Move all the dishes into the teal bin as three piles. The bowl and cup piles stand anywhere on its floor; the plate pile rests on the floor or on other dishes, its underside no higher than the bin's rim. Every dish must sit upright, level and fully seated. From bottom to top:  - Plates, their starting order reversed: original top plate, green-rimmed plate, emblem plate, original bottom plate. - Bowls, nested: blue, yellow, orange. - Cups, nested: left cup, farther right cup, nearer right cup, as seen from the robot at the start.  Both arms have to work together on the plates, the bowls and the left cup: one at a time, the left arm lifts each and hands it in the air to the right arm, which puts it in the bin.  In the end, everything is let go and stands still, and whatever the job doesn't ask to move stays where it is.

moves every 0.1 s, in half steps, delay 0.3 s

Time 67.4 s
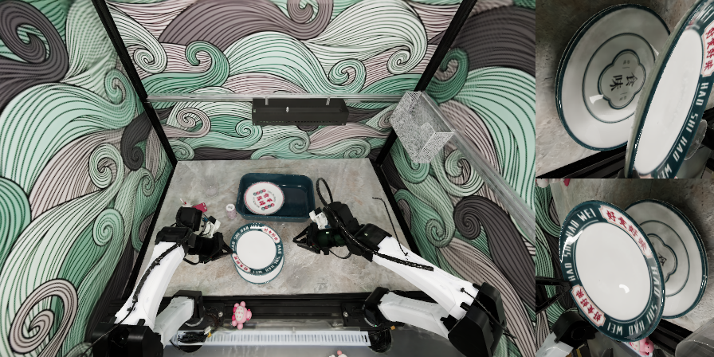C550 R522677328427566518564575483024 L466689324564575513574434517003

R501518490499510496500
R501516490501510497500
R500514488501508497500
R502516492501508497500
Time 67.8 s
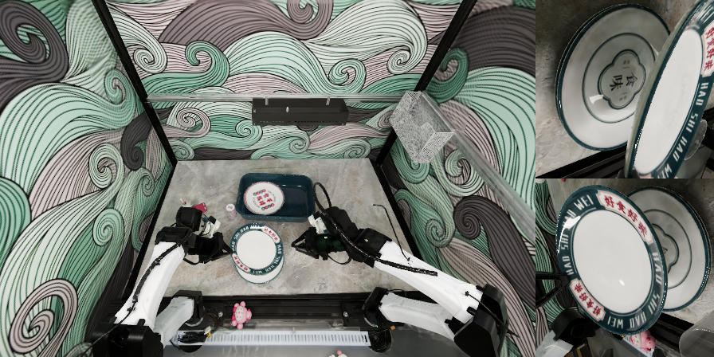C550 R520677324428567519564574481024 L466689324564575513574434517003

R503516498501508497500
R504516502499508496500
R504516507499508496500
R503516505501508497500
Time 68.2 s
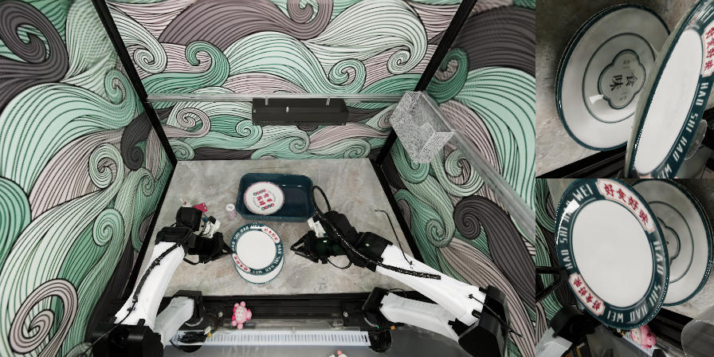C550 R519677321428567519564574481024 L466689324564575513574434517003

R503514505501508497500
R503514505501506497500
R505512504
R503508505
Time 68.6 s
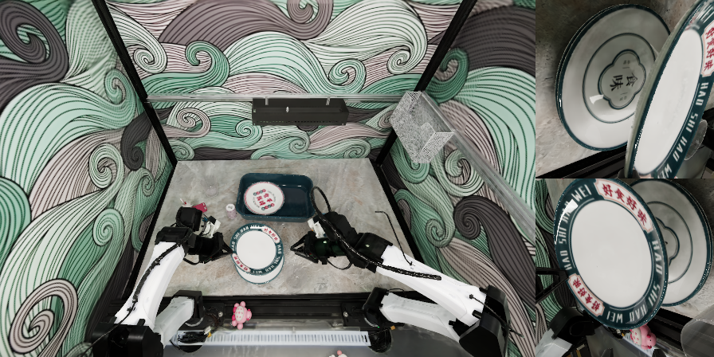C550 R519677321429567520564574481024 L466689324564576513574435517003

R502504503
hold
hold
hold
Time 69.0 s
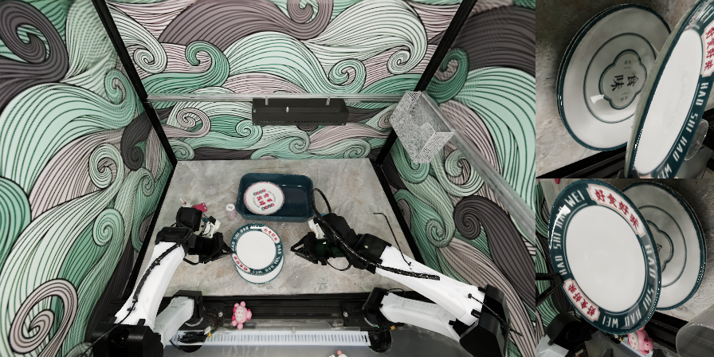C550 R520679322430568521565573479024 L465689324564576513574435517003

hold
R496514501499500506500
R488526500499500510500
R477546501499500520500
R466550503500500529500
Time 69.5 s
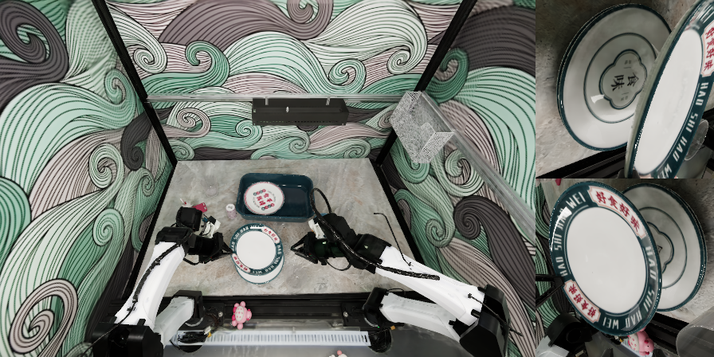C550 R520679322430568522565573479024 L465689324564576513574435517003

R466528506501498528500
R459516507503496529500
R456502510505496533500
R461512506503496529500
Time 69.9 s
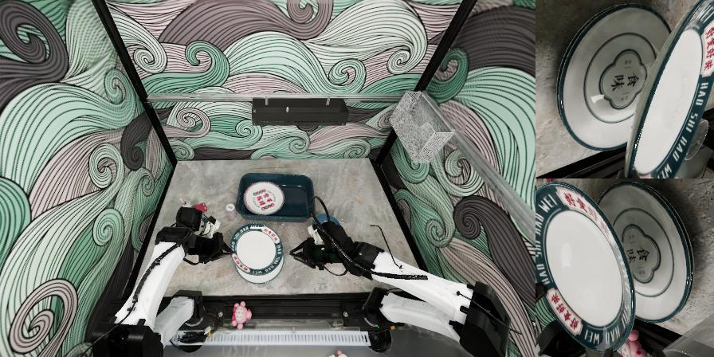C550 R519690321428565522561576476024 L465689324564576513574435517003

R466510503502494525500
R466498503504494524500
R466492503506494520500
R469494501504494517500
